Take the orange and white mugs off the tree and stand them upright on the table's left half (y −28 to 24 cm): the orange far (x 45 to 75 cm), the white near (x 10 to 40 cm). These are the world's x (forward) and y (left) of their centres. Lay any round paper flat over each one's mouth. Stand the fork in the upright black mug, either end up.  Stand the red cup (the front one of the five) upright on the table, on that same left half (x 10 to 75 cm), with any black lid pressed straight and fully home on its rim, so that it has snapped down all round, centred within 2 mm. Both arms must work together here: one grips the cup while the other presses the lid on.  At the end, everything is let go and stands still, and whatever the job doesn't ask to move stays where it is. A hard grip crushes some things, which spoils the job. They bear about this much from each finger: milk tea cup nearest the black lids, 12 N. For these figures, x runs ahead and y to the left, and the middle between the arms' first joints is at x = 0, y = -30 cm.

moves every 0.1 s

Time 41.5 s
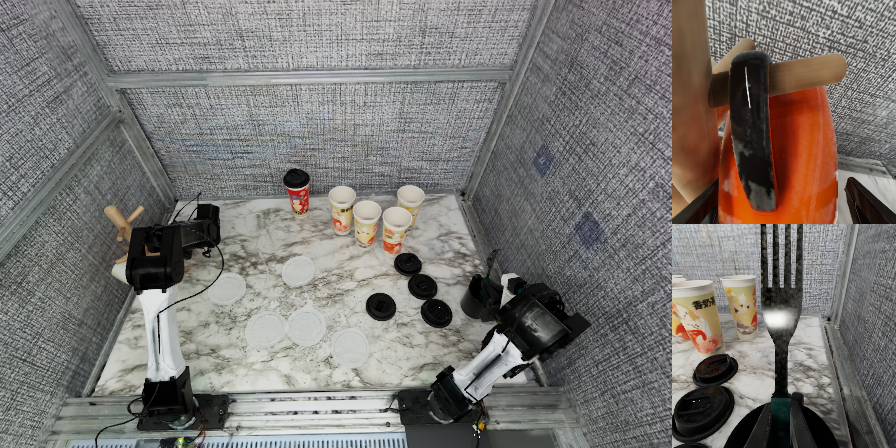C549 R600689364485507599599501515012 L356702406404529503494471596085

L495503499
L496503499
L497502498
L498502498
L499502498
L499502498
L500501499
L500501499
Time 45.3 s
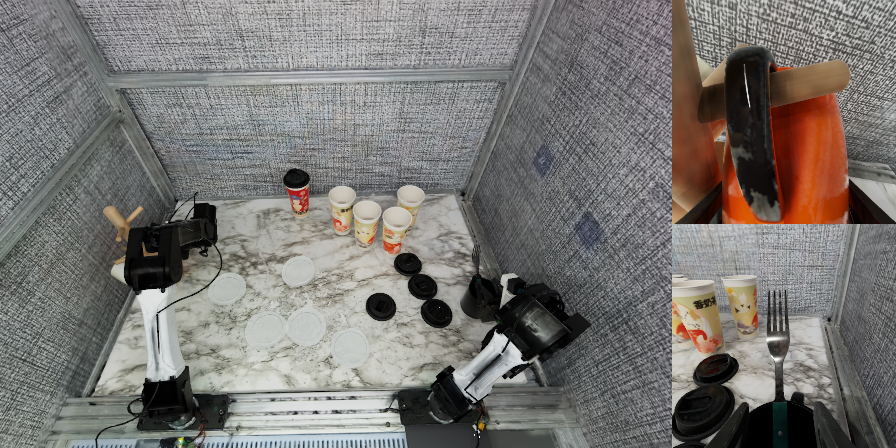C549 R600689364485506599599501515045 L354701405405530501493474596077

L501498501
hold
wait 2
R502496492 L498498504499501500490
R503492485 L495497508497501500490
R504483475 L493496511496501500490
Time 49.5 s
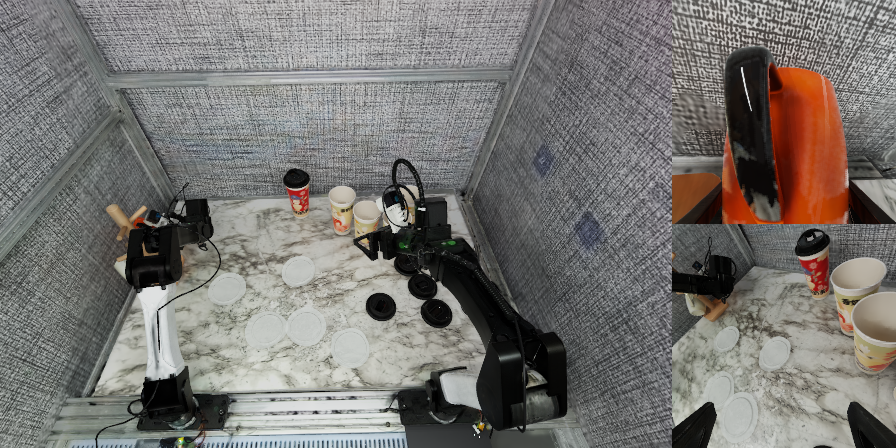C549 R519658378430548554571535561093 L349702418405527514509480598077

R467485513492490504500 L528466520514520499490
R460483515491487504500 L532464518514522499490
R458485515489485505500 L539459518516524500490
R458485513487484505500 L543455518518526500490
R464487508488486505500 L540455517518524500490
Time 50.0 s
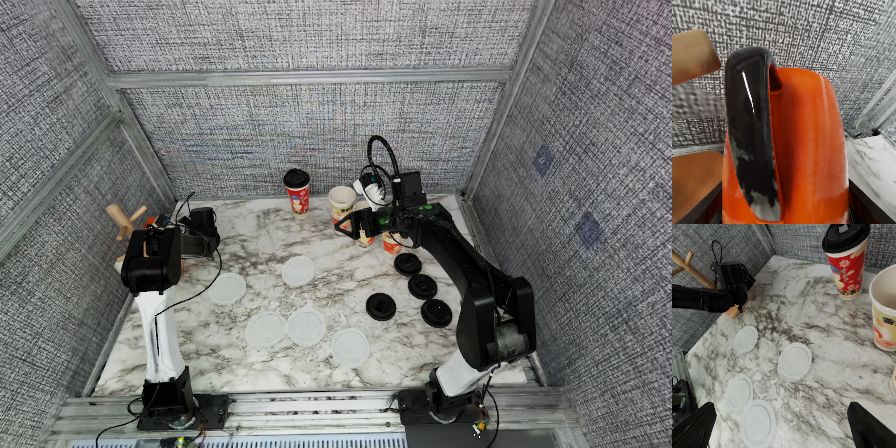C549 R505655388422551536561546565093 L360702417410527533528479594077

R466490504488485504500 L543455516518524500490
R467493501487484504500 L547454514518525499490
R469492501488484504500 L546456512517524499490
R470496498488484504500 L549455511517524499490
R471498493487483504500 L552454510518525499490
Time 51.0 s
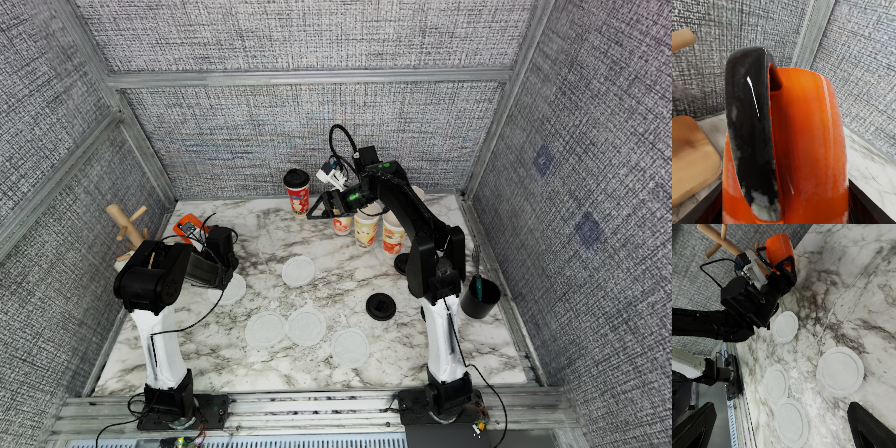C549 R485658396414551495536567565093 L390694410432522570565474571077

R487497484493492503500 L544457506516520497490
R494493485495495502500 L548459503516521497490
R495491488497496502500 L554460498516523497490
R495491490498497502500 L545461502515520496490
R495491492499497503500 L548459502516521496490
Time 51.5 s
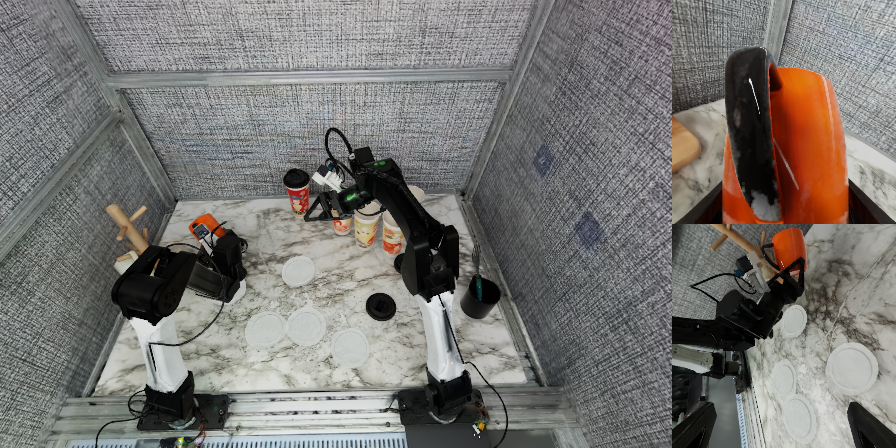C549 R484658393414550490533570563093 L403692407444520581576473559077

R495495493499497502500 L550458500516522496490
R496496495 L554458495516523496490
R498498498 L547460499515520496490
L549459498515521495490
R500503501 L551459496515522495490
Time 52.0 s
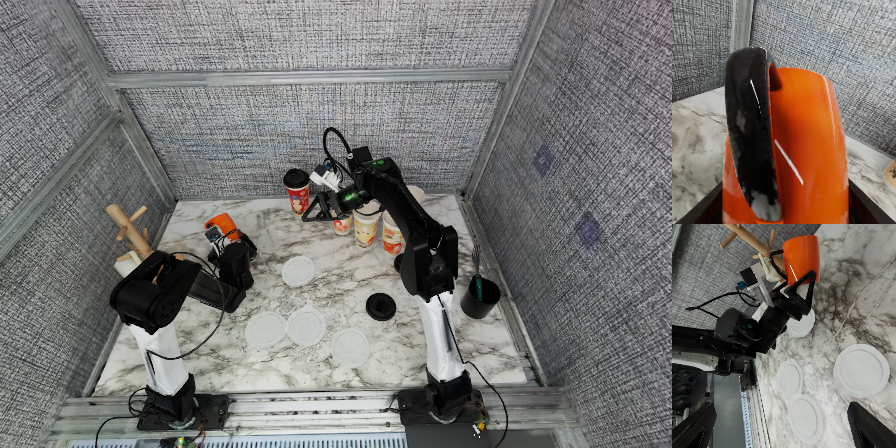C549 R483656391413548487530571564093 L416689403457517589585472546077

R500503501 L555459491515524495490
R500502501 L547460495514521495490
L549459495515522494490
L551459493515523494490
L556459488514525494490
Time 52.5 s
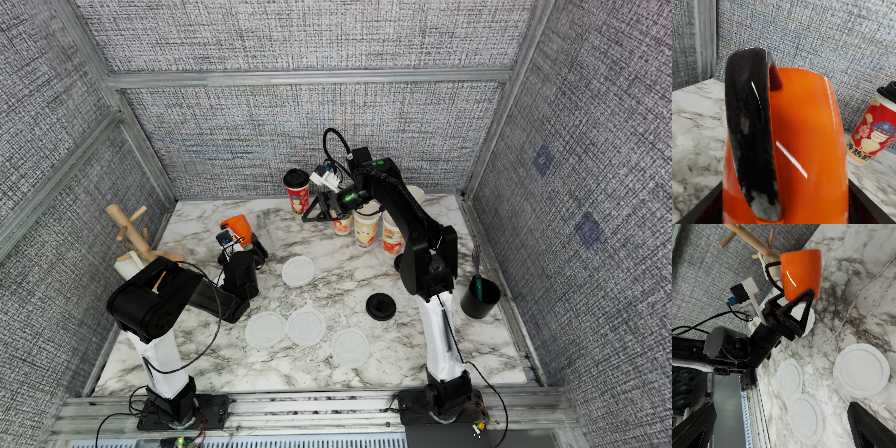C549 R483657392413548487530571563093 L428686399472514595591472531077

L547461492514521494490
L550459491514523494490
L552459489514524494490
L553460487514525494490
L558457484514528493490
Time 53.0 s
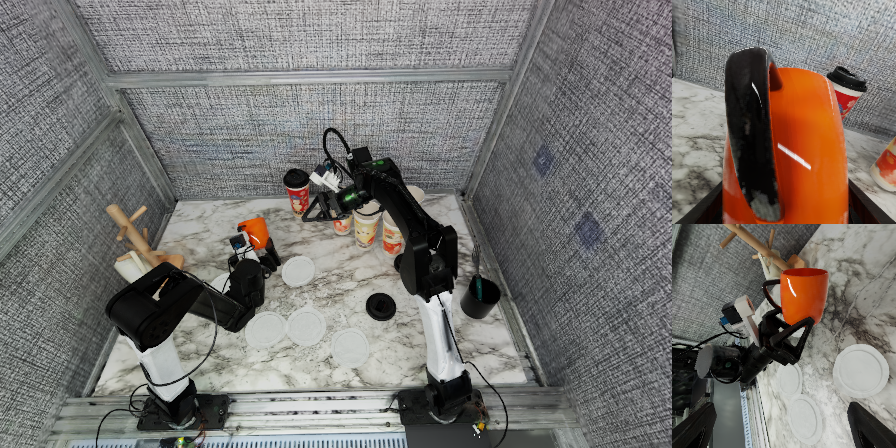C549 R483656392413548487530571564093 L442684394490512599596473513077

L559456483515530493490
L552457485514527493490
L549457485514528493490
L545458486514527493490
L543458485514527492490
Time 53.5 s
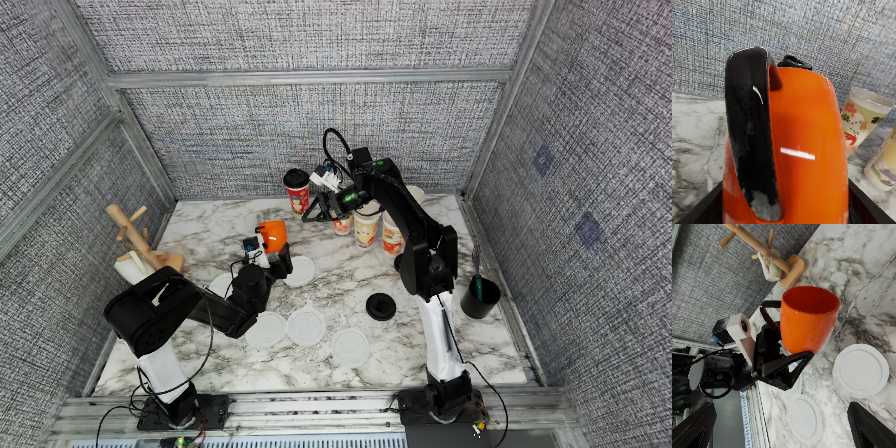C549 R483657392413548487530571564093 L454682391511510599596475491077

L538458486514523492490
L536458486514524491490
L534457486514524491490
L533457487514523491490
L532456486514523491490
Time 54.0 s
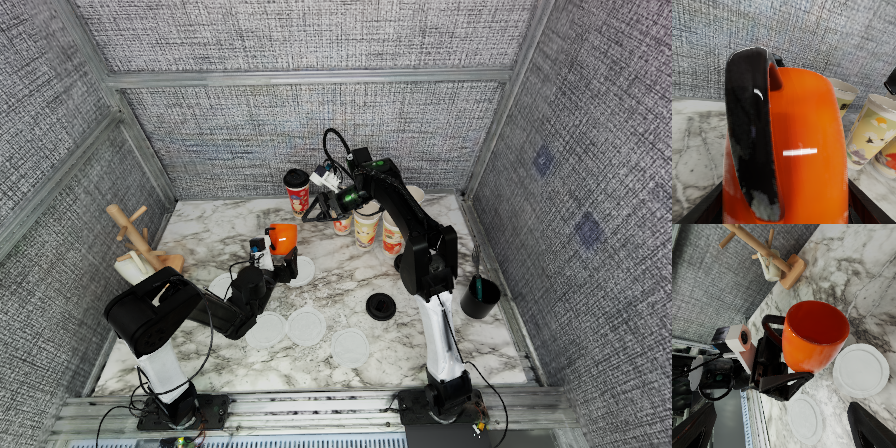C549 R483657392413548487530571563093 L461682388527510596594475476077

L529455487514522491490
L528455487515526491490
L526455487516531492490
L524455487515527492490
L523456486515522491490
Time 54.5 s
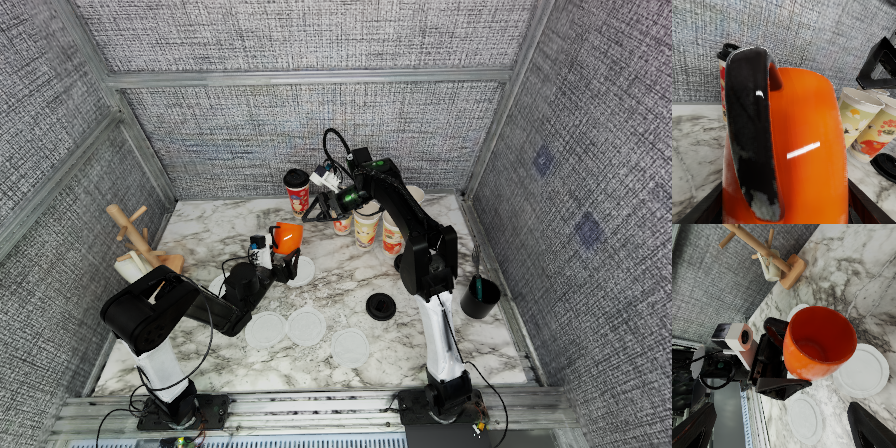C549 R483657392413548487530571563093 L464682389542509590588474461077

L524457484514518491490
L521457485514515491490
L518458487514513492490
L516459488514512492490
L515460489513511492490
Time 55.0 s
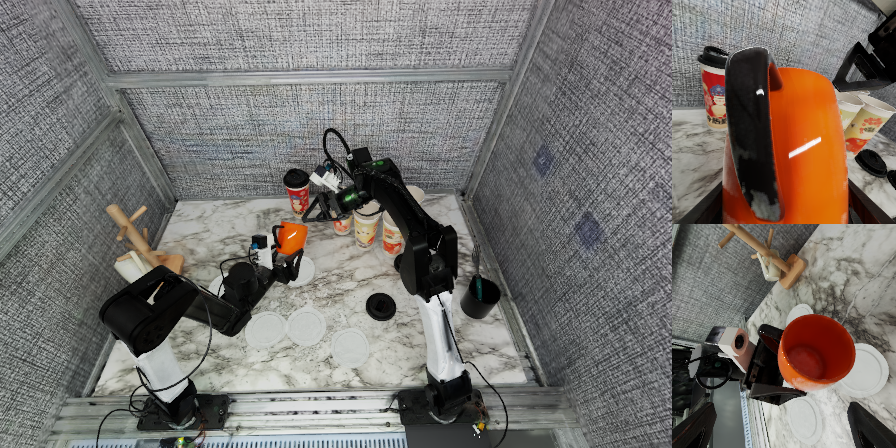C549 R483657392413548487530571563093 L467678387549505587585474454077

L512465490511509493490
L509475492509507494490
L506485495506504496490
L503494498502502498490
hold
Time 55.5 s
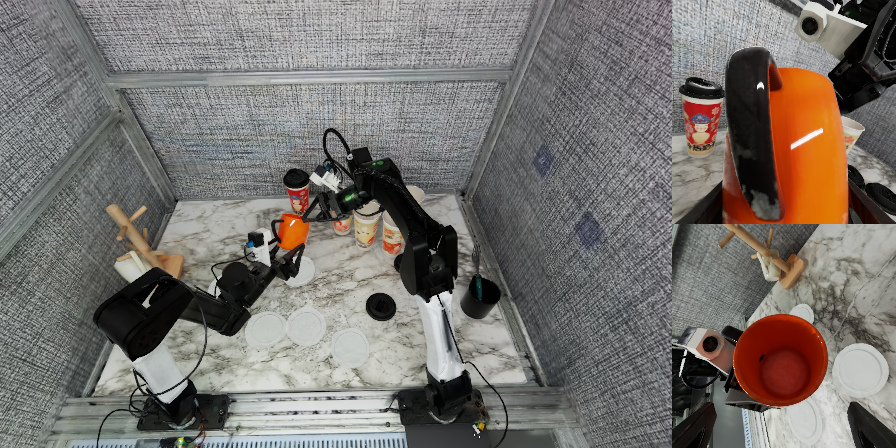C549 R483657392413548487530571563093 L469670385555493583580474445077

L500505501
L500505502
L500505502
L500505502
L500504502
L500504502
L500504501
L500503501
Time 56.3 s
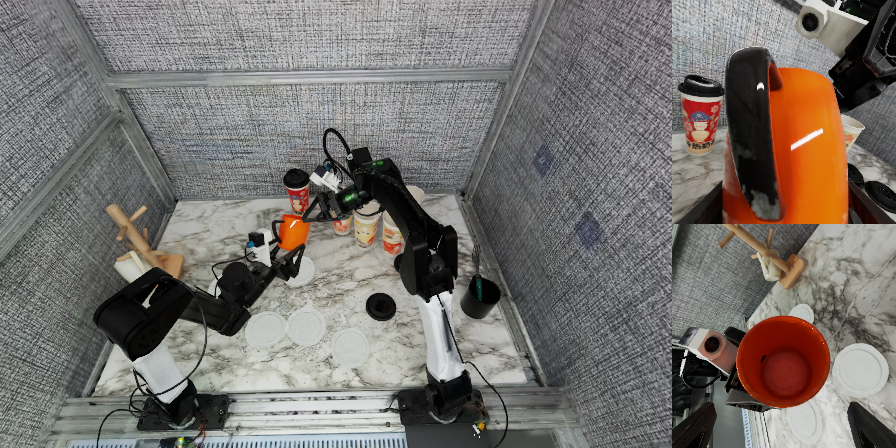C549 R483657392413548487530571563093 L469670385555494583579473445077

L500502501
hold
hold
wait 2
R494503500
R487508499
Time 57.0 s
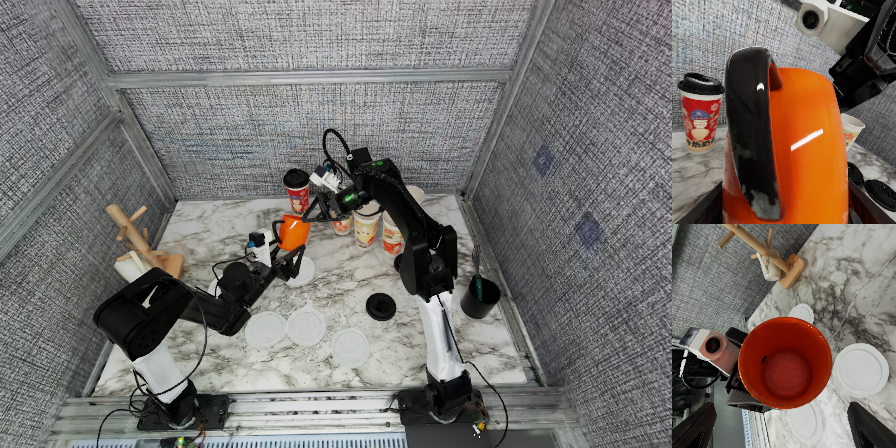C549 R482658392413548487531571563093 L469671385555495583580473446077

R480512499
R477511499
R483503502503501501500
R486500504503502501500
R488498505504502502500
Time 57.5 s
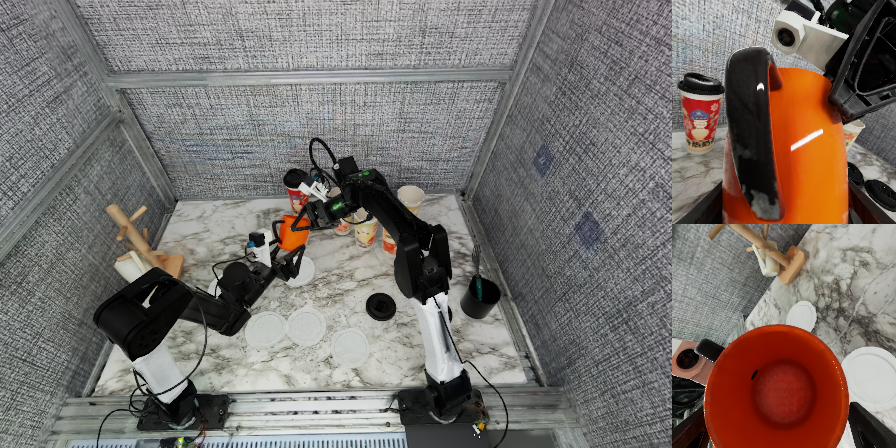C549 R475664390414549485531573562093 L469671385555495583580473446077

R489498504503502502500
R489497502503501501500
R492493502504501501500
R493493502504501501500
R493495502503501501500
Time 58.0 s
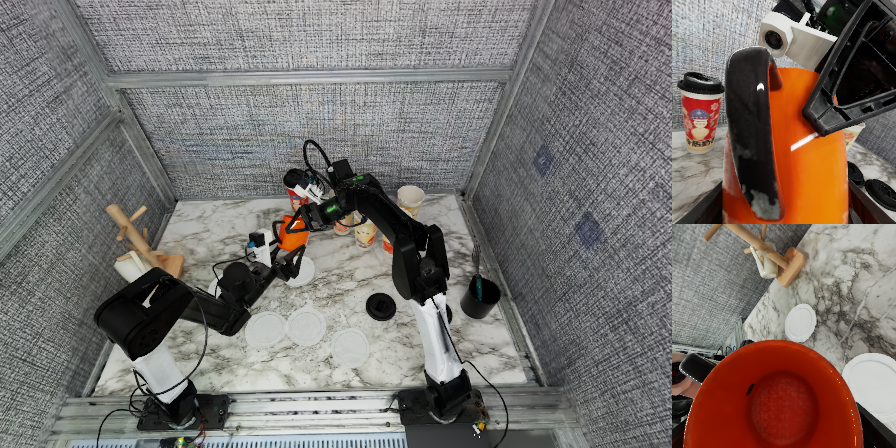C549 R471666390414549486531572562093 L469671385555495583580473446077

R493496501503501501500
R493496501503501501500
R495495502503501501500
R497493502503501502500
R499492503503500502500
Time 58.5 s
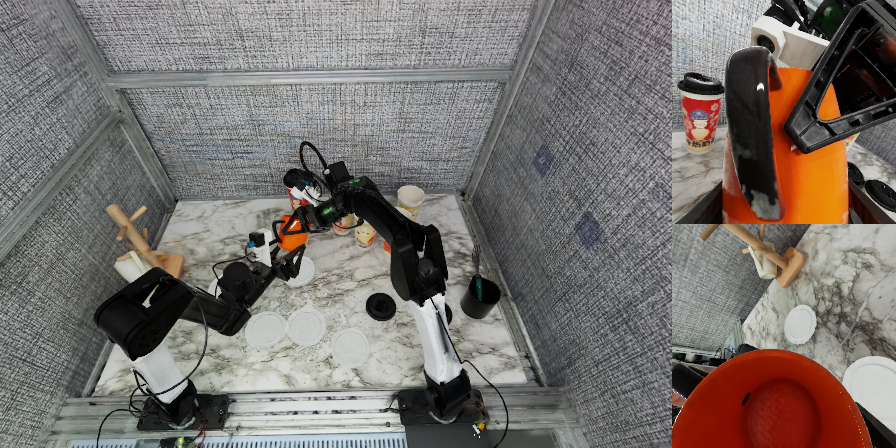C549 R469667390414549486532572561093 L469671385555495583580473446077

R500492502503500502500
R500490502503500502500
R500490502503500502500
R500490502503500502494
R500491501503500501494
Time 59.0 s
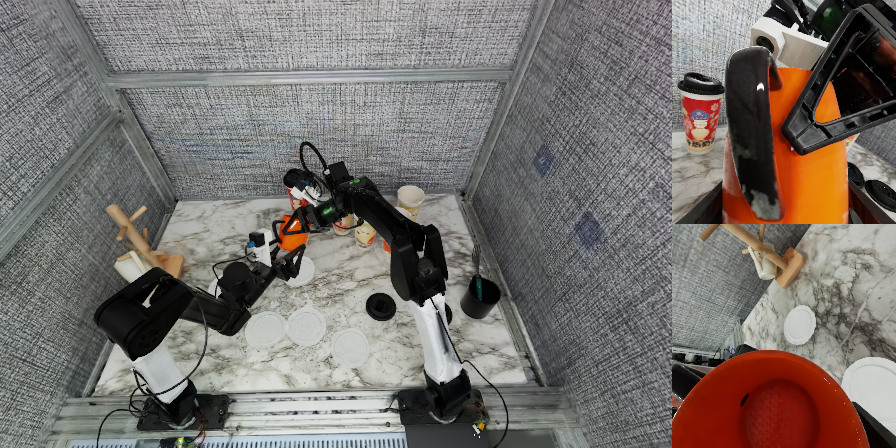C549 R469667390414549487532572562089 L469671385555495583580473446077

R500491501502500501488
R500492501502500501488
R501493502502500501488
R501495501502500501488
R501495501502500501494
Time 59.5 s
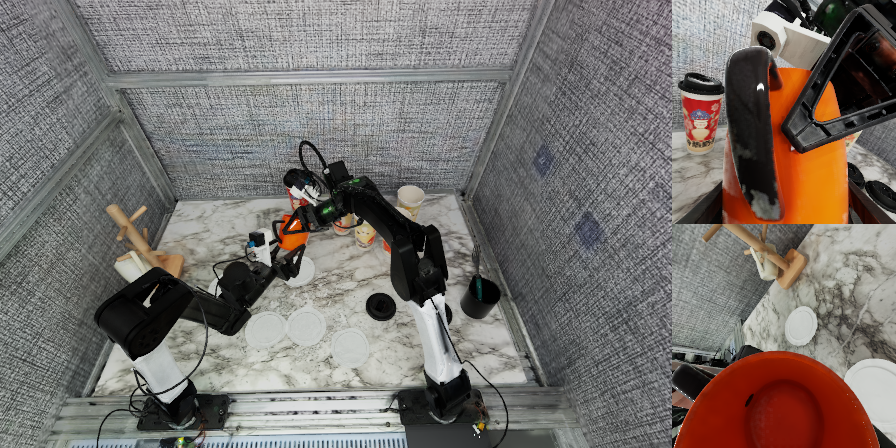C549 R469666390414549487531572562082 L469671385555495583580473446077

R500495500501500501494
R500496500501500501494
R499496500501500501504
R499497500
R499497500
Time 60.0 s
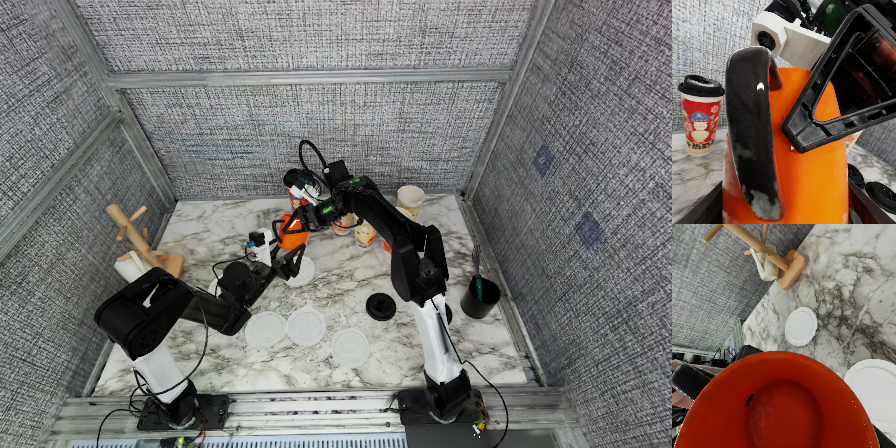C549 R469666390414549487531571563082 L469670385555494583580473446077

R500498501 L500502499
R499498500 L500502499
L500502499
L500502499
L500502499
L500502500
L499502500
L500502500
L500502499
L500502499
L500502500
L500502500
L500502500
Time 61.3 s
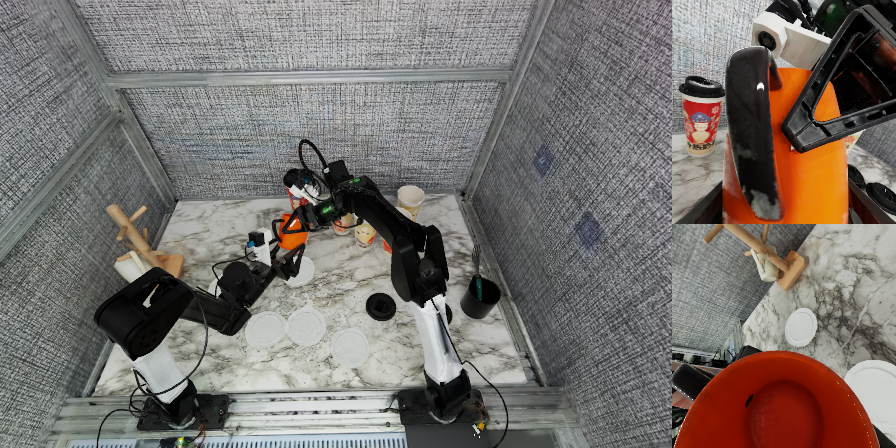C549 R469666390414549488531571563082 L469670385555493584580473446077

L500502500
L500503500
L500503500
L500503500
L500503500
L500503499
L500503499
L500503499
L500503500499500501517
L500502500500500501517
L500502500500500501516
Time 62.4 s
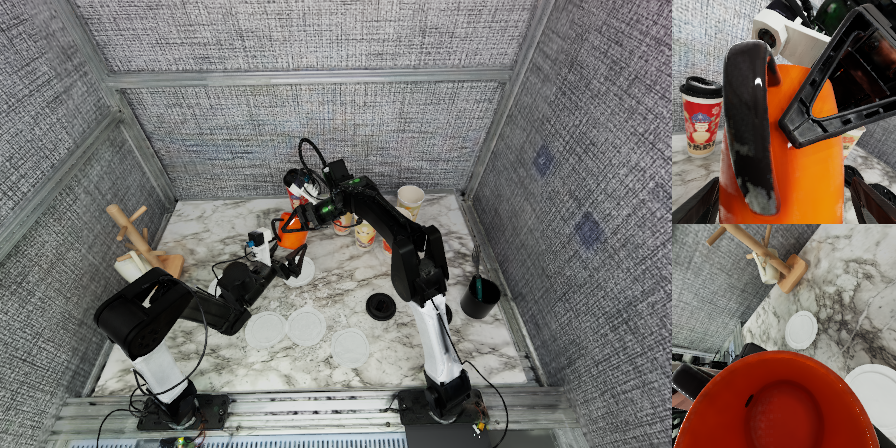C549 R468665390413548488530570564082 L469670385554493584580473446092

R502501498 L500503500
R502503497 L500503500
R502503497 L500503500
R502503497 L499503498
R502503498 L498503496
R502502498 L493504489
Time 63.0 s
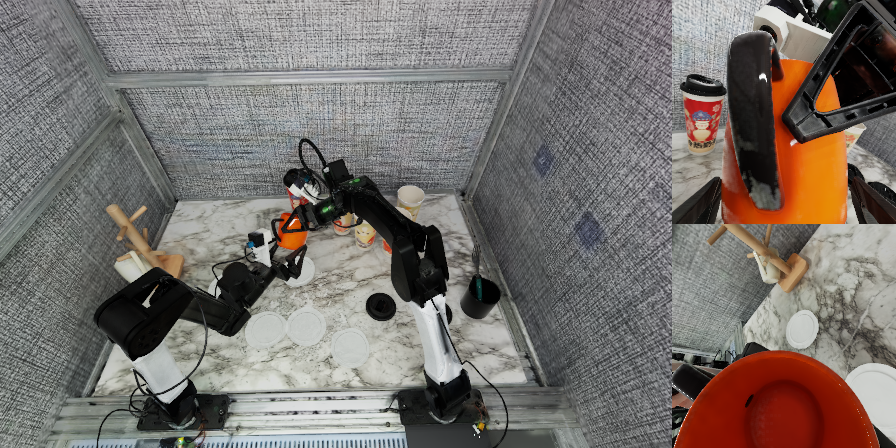C549 R468665390413548488530571564082 L469671385554495584580473446092

R501501499 L488502483
L482499474
L480497469
R497504505506503496500 L472491474500496496500
R493508508512506492500 L465485482497491493500
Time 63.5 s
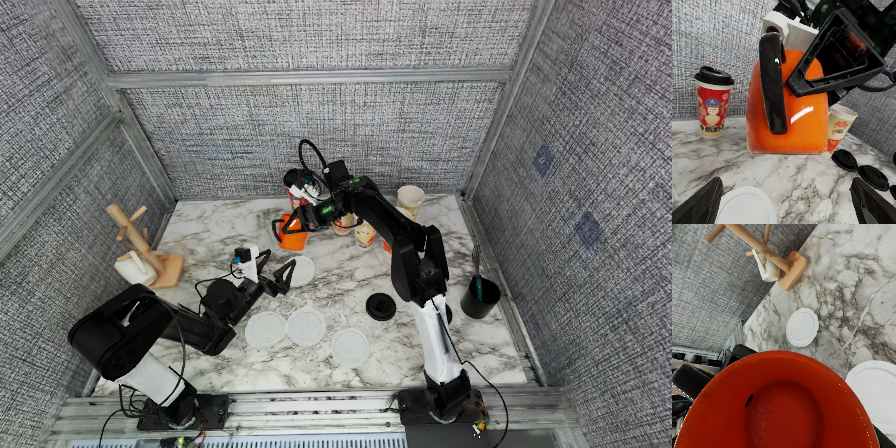C549 R469666390414549488532570564082 L461671374554495584580472447092

R493508509512507492500 L472486492497491493500
R487511514514507492500 L466493500494488494500
R482515518514508492500 L462504505489486496500
R479520523515509491500 L454505505487484496500
R483520521512508493500 L464504504489488497500
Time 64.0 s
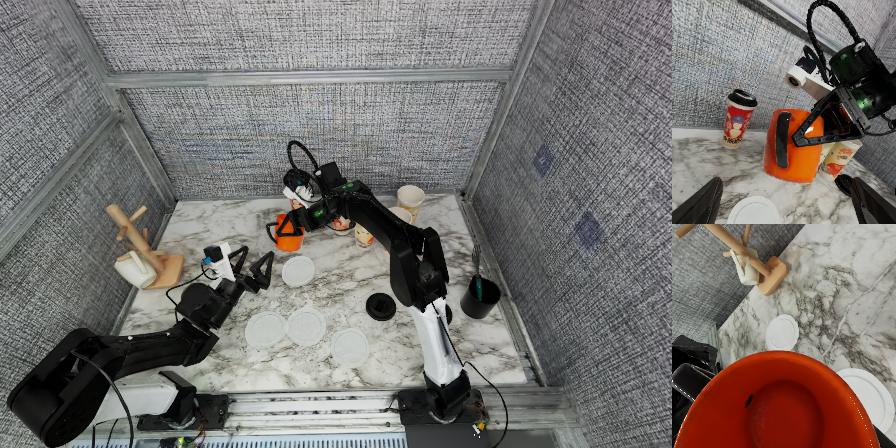C549 R465668392418557500540558571082 L448660371542489590582463457092

R481525525512509492500 L463511504488489498500
R478532530513510492500 L461519505485489499500
R474541534513511490500 L455517504485488498500
R476540530511509492500 L467514502488492498500
R475542532511510492500 L469518502488493498500
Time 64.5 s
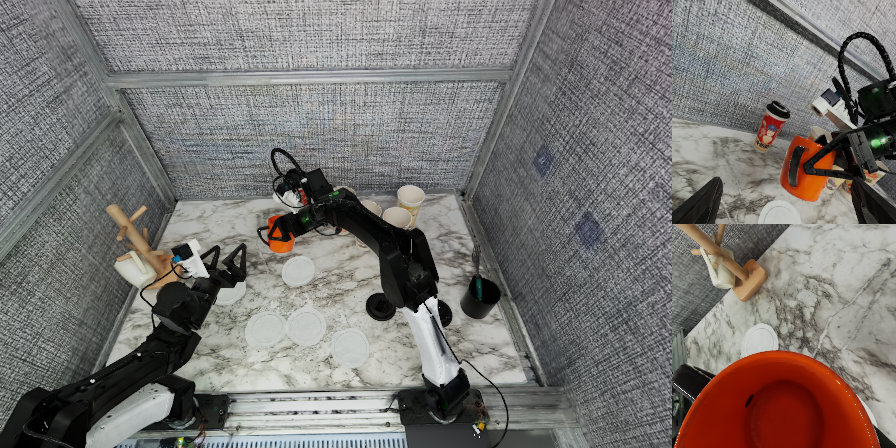C549 R458676396423563511548546575082 L432658372526493596586456474092

R475537535513510492500 L467521502487493498500
R472535539516511493500 L459517501488491497500
R476528535514510495500 L469514499491494497500
R477530533514510494500 L471516499491495497494
R477532534515510494500 L469519499490495497494
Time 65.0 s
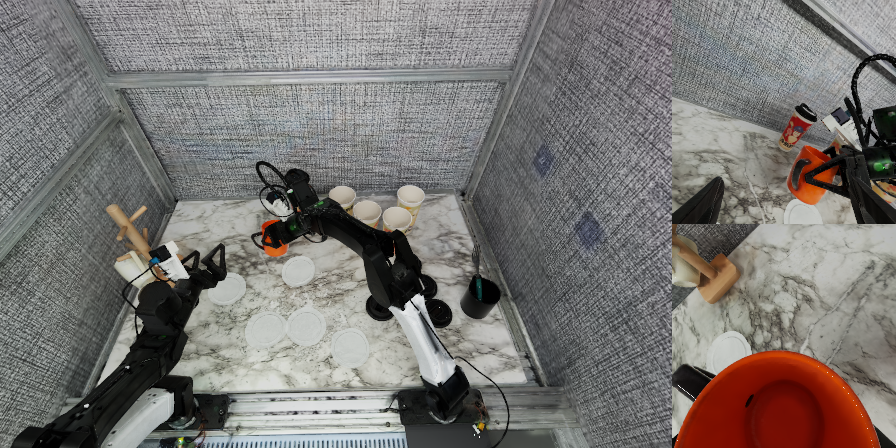C549 R451687402430568521556534576082 L417661371514500599586451488089

R473534537517511494500 L461520498490493496500
R478530532515510495500 L472517498492496496500
R480531529515510495500 L474519498492496496500
R483529529515510495500 L472522497492496496500
R481528532517511495500 L463525497492493496500
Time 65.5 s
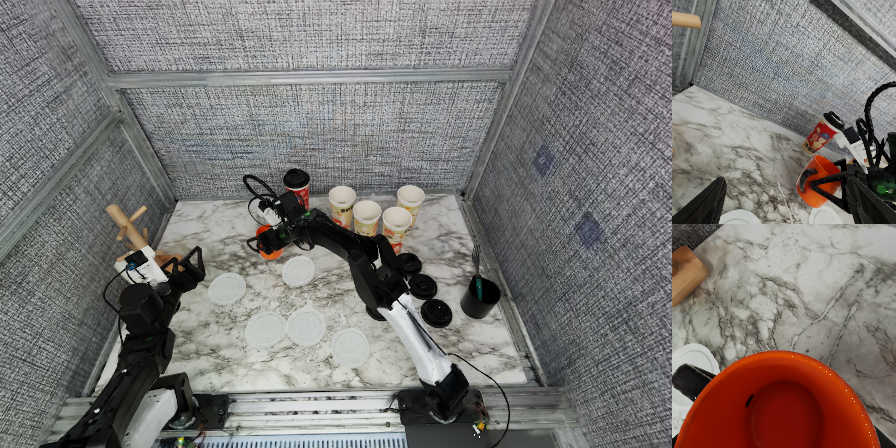C549 R445698407436570532562522575082 L401664370502506600585447502087

R484523529516509496500 L473522497493495496500
R486523525515509496500 L475522498494496496500
R489521523515509496500 L473523497495495496500
R489522524516509496500 L464525497495492496500
R490519522515508497500 L474518498496495497500
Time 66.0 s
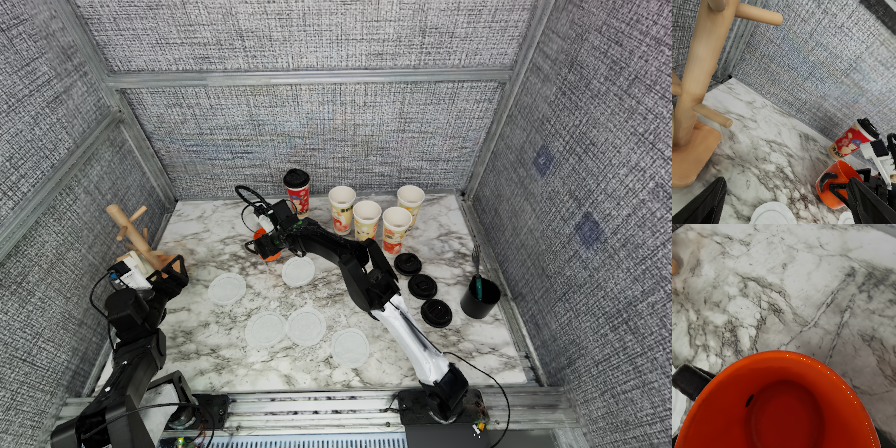C549 R442705410441570541566511574082 L388674368491516598581443517087

R492519520513508497500 L475515498498495498500
R494517518512508497500 L473516498499494498500
R494517517512508498500 L466520497499491498500
R495517516511507498500 L474515498499493499500
R496517514510506498500 L475515498499493499500
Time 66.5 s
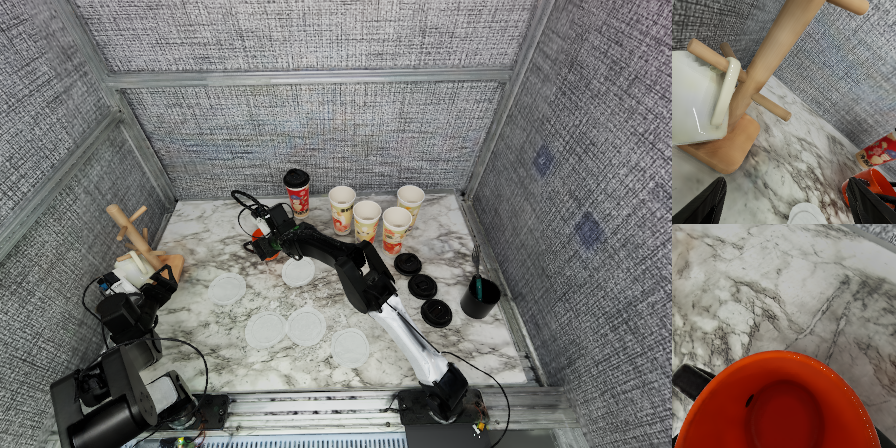C549 R440706412443568547567505574082 L376684367482523595575440529087

R498519513508506498500 L472513499501491500500
R498519511506506498500 L465521499499488499500
R498519511506506498500 L473517499499491500500
R498518511506506498514 L472513500500488501500
R498518511506506498512 L468513502500485501500
